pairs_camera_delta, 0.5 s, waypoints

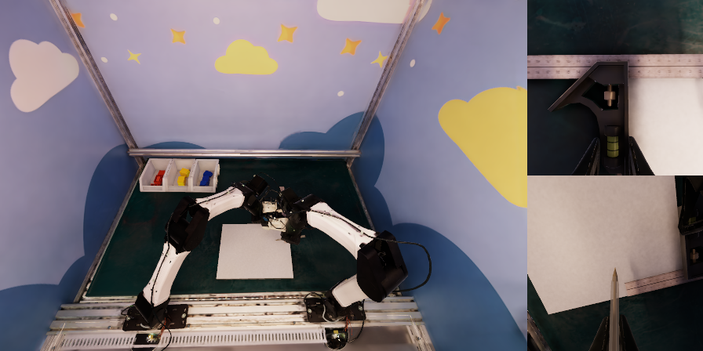R 88 239 851, -18 61 77, 24 -74 63, 7. L 20 194 983, 48 58 66, 2 74 -67, 27. Camera 891, 3 -67 -74

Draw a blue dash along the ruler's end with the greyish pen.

R: position x=+21 y=-3 z=+9 rotation rx=-1.1 ry=-6.9 rz=-14.1 grip=-7 | L: rotation rx=-0.1 ry=+0.0 rz=+0.0 grip=-27
